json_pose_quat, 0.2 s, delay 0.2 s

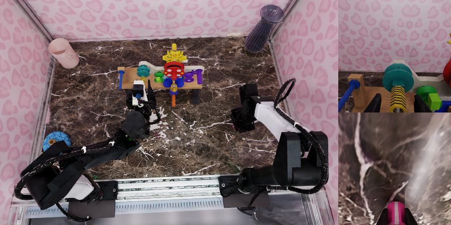R 247 -309 21, 0 0 -100, -97 -22 0, 21. L 359 78 228, 100 -3 2, -3 -100 -1, 40. Camera 5 -2 879, 34 -1 -94, -4 -100 0
{"right": {"position": [0.247, -0.309, 0.021], "rotation": [0.003, -0.782, 0.623, 0.000], "gripper": 0.021}, "left": {"position": [0.359, 0.078, 0.228], "rotation": [0.008, 0.699, -0.011, 0.715], "gripper": 0.040}}

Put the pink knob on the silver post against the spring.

{"right": {"position": [0.249, -0.301, 0.057], "rotation": [0.004, -0.794, 0.607, -0.035], "gripper": 0.008}, "left": {"position": [0.318, 0.081, 0.224], "rotation": [0.003, 0.709, -0.018, 0.705]}}
